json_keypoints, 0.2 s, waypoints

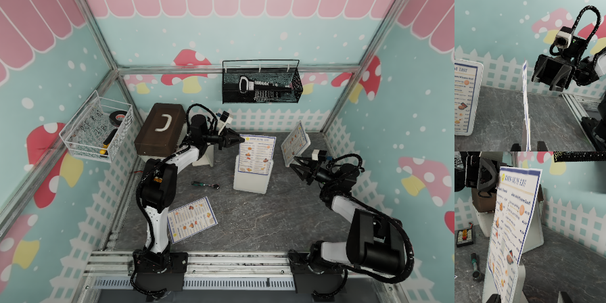R 329 -232 249, 55 83 0, 83 -55 -2, 37. L 410 -12 301, -14 -99 1, -95 13 27, 9. Camera -119 48 881, 62 0 -78, 0 -100 0
{"right": {"points": [262.8, -332.4, 249.9, 305.6, -216.7, 250.1, 353.0, -248.3, 248.9]}, "left": {"points": [426.5, 106.8, 299.9, 396.6, -10.2, 304.6, 423.9, -14.0, 297.0]}}

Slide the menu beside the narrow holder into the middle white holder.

{"right": {"points": [262.8, -332.4, 249.7, 305.4, -216.5, 249.9, 353.4, -248.5, 248.5]}, "left": {"points": [422.9, 106.9, 287.2, 394.3, -10.2, 291.1, 416.5, -13.5, 284.5]}}
